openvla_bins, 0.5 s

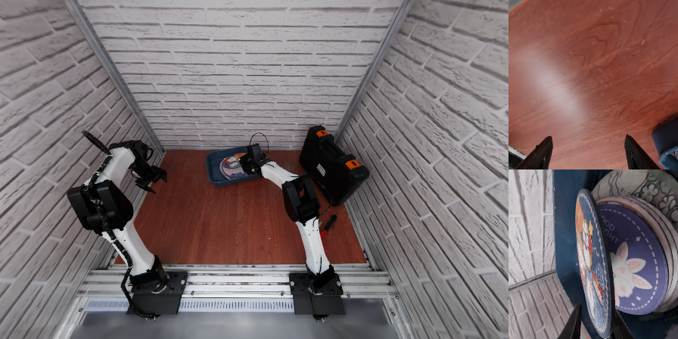R -70 -33 914, -51 -6 86, 39 87 29, 26. L -458 80 778, 7 63 78, 44 -72 54, 69. Camera 804, 1 -63 -78

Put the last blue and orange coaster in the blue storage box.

140 140 122 100 148 108 70 131 130 106 156 141 170 187
